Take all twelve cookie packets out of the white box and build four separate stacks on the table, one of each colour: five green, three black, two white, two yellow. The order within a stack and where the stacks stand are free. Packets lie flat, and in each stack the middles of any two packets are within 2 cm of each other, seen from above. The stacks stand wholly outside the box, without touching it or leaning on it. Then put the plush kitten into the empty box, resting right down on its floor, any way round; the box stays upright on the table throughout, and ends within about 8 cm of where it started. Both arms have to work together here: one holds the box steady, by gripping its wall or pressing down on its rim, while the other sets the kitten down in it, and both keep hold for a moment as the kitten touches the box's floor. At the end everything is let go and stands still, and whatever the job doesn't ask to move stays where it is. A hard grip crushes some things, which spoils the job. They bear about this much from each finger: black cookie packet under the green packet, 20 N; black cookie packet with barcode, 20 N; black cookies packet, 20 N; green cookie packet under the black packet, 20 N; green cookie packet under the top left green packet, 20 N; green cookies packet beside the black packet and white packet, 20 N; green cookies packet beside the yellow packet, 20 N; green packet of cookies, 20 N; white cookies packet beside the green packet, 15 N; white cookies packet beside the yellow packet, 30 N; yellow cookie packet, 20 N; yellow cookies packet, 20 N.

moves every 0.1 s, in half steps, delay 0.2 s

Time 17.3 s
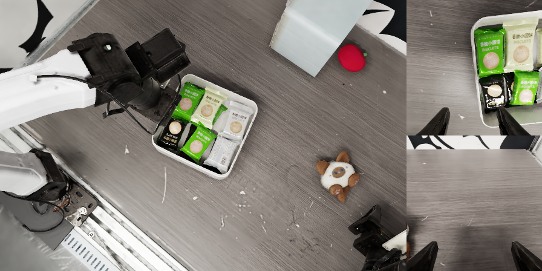C576 R603681244558549565575498434086 L482669302511598515585498447055

L554494462504500499500
L552496466506500501500
L553496467507502499500
L541494480506500498500
L532500489506496498500
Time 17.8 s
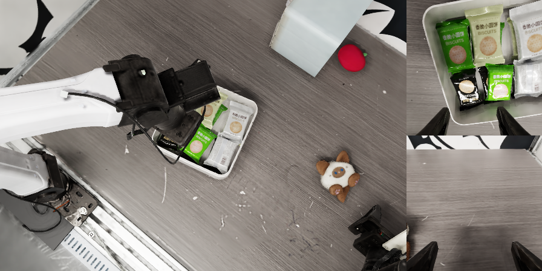C576 R603681244558549565575498434086 L492670292511598514582499443055

L528504493506494498500
L528506493506494498500
L526506494506496498500
L524502498506496495500
L523502500507496497500
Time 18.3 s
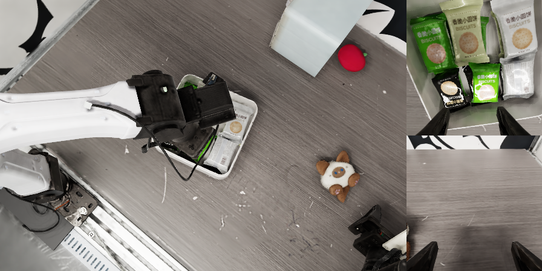C576 R603681244558549565575498434086 L497673289510599513582499442055

L520502497506496498500
L517506496504496499500
L516504497504496499500
L513500500506496498500
L510496502506496498500
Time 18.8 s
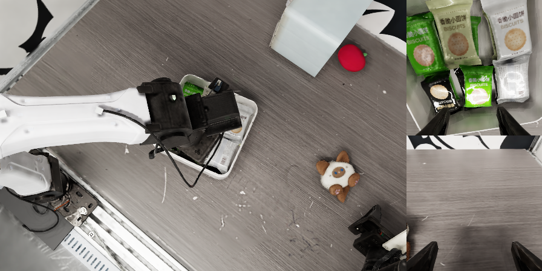C576 R603681244558549565575498434086 L499675287511598514582499442055

L508494504504496499500
L504494505506496501500
L504496505506496501500
L504494505506496501500
L505494503
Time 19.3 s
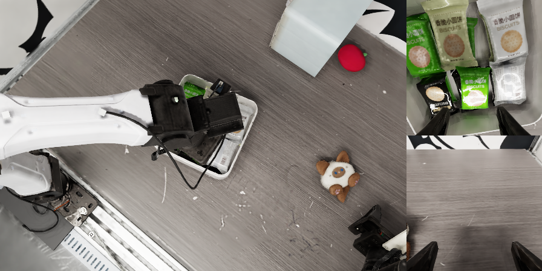C576 R603681244558549565575498434086 L500675287512598514582499443055

L505494503
L503496503
hold
hold
hold
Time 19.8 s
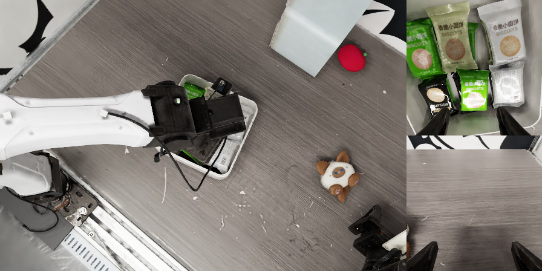C576 R603681244558549565575498434086 L501674288512598517583499444055

L499518498
L499534498
L499538498
L497542497
L499538498
L499536498
L499532498
